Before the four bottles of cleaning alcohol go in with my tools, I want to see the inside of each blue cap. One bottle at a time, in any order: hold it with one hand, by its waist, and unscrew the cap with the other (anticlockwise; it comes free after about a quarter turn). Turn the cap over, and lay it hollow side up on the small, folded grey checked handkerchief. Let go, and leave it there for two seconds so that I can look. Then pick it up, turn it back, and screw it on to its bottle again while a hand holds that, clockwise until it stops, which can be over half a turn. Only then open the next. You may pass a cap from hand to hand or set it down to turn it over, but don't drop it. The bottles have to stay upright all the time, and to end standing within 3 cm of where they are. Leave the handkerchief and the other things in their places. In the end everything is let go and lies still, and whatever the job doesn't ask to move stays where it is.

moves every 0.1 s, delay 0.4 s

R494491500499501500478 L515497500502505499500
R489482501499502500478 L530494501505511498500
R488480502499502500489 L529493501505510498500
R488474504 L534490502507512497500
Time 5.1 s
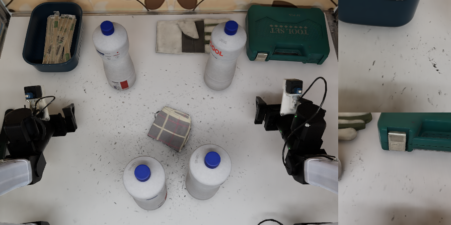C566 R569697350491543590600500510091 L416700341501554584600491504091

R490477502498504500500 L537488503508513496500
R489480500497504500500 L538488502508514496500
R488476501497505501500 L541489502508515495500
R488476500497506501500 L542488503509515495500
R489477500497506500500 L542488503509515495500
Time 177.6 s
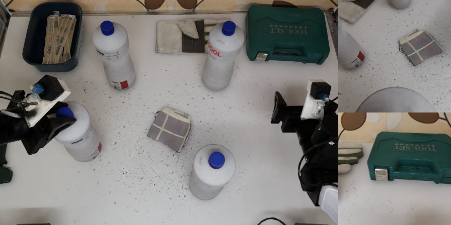C566 R576677344497527596600498503090 L447643312558565548556510418030

L514498485492507490490
L514498484491507489490
L514498484491507489490
L514498485491507489490
L514499485492506490490
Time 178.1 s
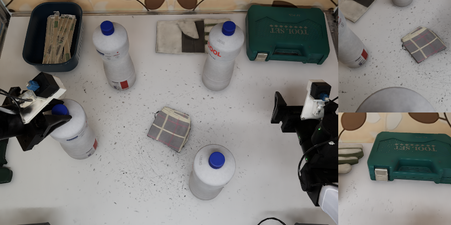C566 R576677344497527596600498503090 L445643314558566547555511417030

L512499487493505491490
L510498489495504492490
L508498492496503494490
L505498495497502496490
L503499498498501497490
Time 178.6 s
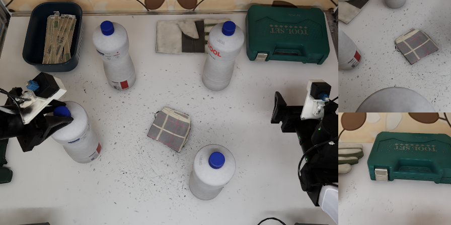C566 R576677344497527596600498503090 L446643312562565543553506415030

hold
hold
hold
hold
hold
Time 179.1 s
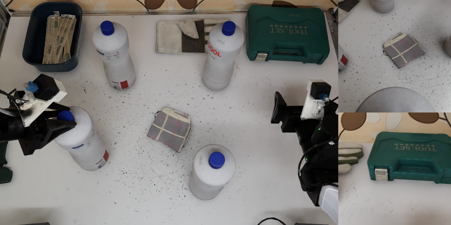C566 R576677344497527596600498503090 L448643310567563539550500413030

R482487497500498500500
R464475494499496500500
R448464491499494500500
R447467488496495501500
R451479486491498500500
R453486485488499499500
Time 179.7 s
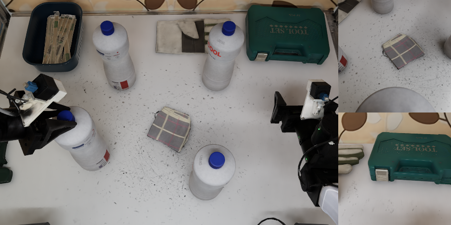C566 R573675343496526596600498505090 L448643310568563539550500413030

R453487484489499498500
R453486484490499497500
R459492486491500497500
R465497488492501496500
R471500489493501496500
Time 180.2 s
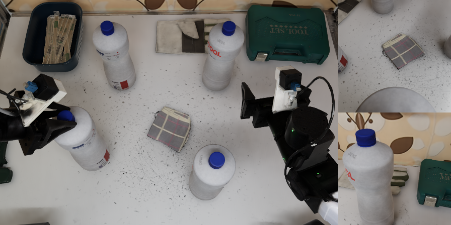C566 R547654339481521596598499520090 L448643310568563539550500413030

R482504492494502496500
R479502492495501497500
R474501489496500498500
R464498487497498498500
R475501490498499498500
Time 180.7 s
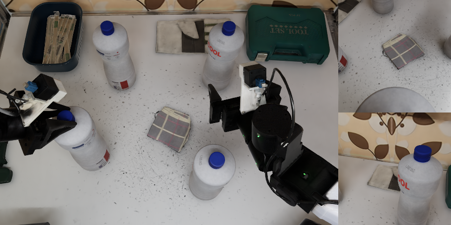C566 R527644333473526593596499528090 L448643310568563539550500413030

R476503490499500498500
R473504488499499498500
R462502484500497498500
R472502488
R474504488500499499500
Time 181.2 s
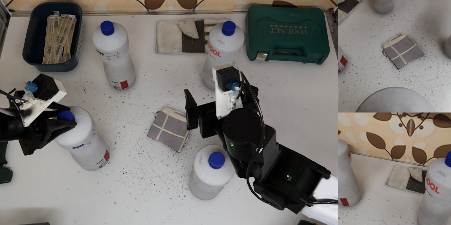C566 R516641328469526591595499532090 L448643310568563539550500413030

R472505487501499500500
R462505482502497501500
R470505486
R473507486503498502500
R472508485504498503500
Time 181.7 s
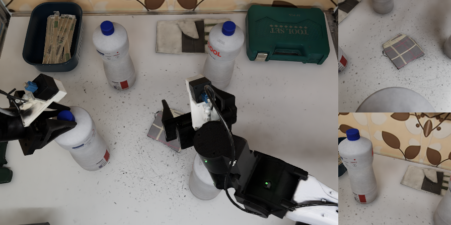C566 R504641322464526590593497538090 L448643310568563539550500413030

R465512480504497503500
R473516485503498500500
R476522485503498500500
R478525483504498501500
R472531478505496501500
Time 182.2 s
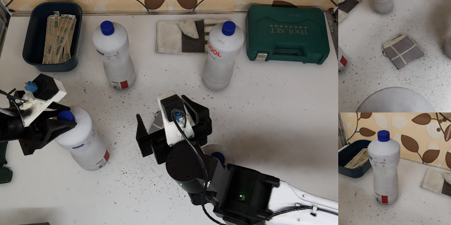C566 R489642314456522587589499545090 L448643310568563539550500413030

R478528483504497499500
R480527484505497500500
R481527483506496502500
R476534479507495502500
R475540478507494501500
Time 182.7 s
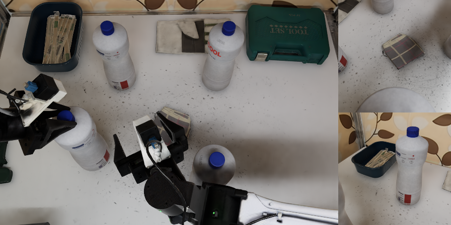C566 R478650307450517585586499551090 L448643310568563539550500413030

R476539479508494502500
R481532482508494504500
R484528485507495505500
R486524488507495505500
R488521489506495504500
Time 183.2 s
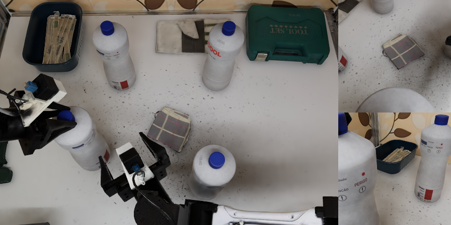C566 R470661300444511582583498556090 L448643310568563539550500413030

R490521489505495503500
R494516490504495501500
R494515491503495500500
R495516493503496499500
R494519493503496498500
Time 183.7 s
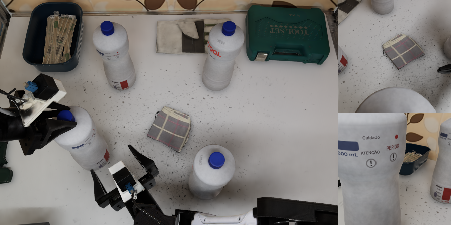C566 R464670297440502580580498560090 L448643310568563539550500413030

R494522494502496497500
R494519494502496497500
R494518495502497498500
R494517496502497497500
R495515496502497497500
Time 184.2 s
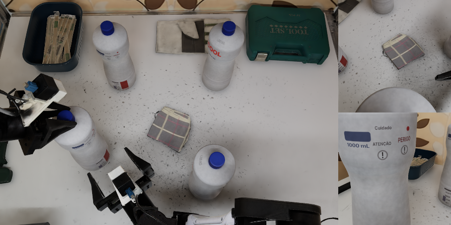C566 R461673296438496578578500562090 L448643310568563539550500413030

R497511496501498497500
R498509497501498497500
R498510497501499497500
R498511497501499496500
R498510497500499496500
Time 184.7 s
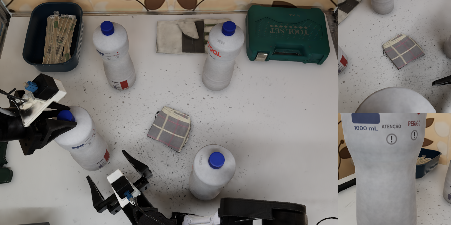C566 R460676295436495577577499564090 L448643310568563539550500413030

R499507498
R499504498
R499504498
R500504498
R500503498
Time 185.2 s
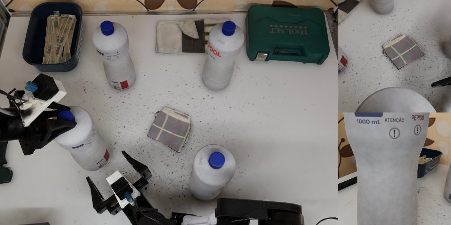C566 R460677295436495576577498564090 L448643310568563539550500413030

R500502499
hold
hold
hold
hold
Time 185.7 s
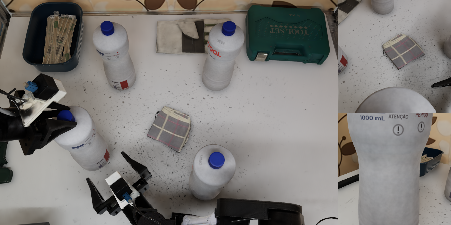C566 R459678295435496576576497565090 L448643310568563539550500413030

hold
R498500499 L500509500
R495499499 L500518500
R486499511502500502500 L500519499
R477499523503500504500 L500511498
R478500525504500503500 L500501499504500501490
R481498530504501503500 L500496499505500501490
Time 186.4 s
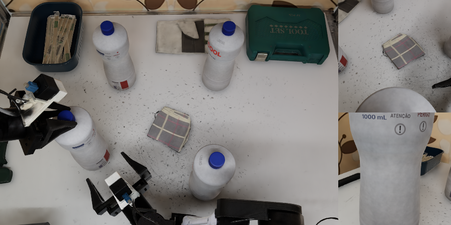C566 R459678295435496576576496565090 L448646310568563538550498413030

R483494527505500504500 L500496499504500501490
R481492524505500505500 L500497498
R487495520504500504500 L500497497
R490496516503500503500 L500498496
R491495514503500503500 L500498497
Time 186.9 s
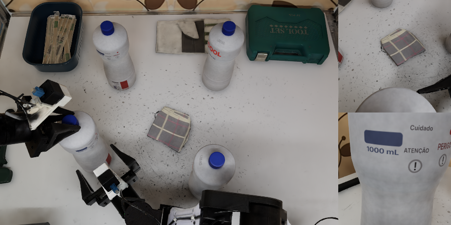C566 R451680301435493576576496565090 L448650311568563538550498413030

R492494514503500503500 L500499498
R493496514503500503500
R495497513502500503500
R495497512502500503500
R495496512502500503500
